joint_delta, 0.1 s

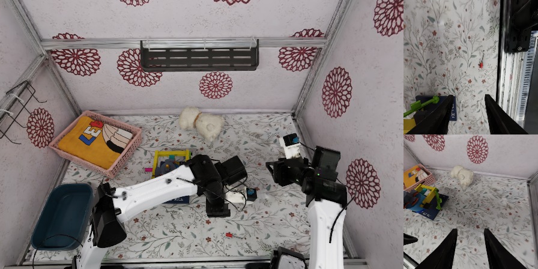R joints -21 55 55 -45 -36 -21, 278 -301 259, 74 35 -57, 34 -93 -13, 44. L joints -66 122 119 -74 5 26, 173 -124 173, 3 -25 -97, -100 5 -5, 54. Camera -136 -55 900, 65 -1 -76, -2 -100 0

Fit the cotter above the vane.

R500499500499499500501 L478534446565513518499
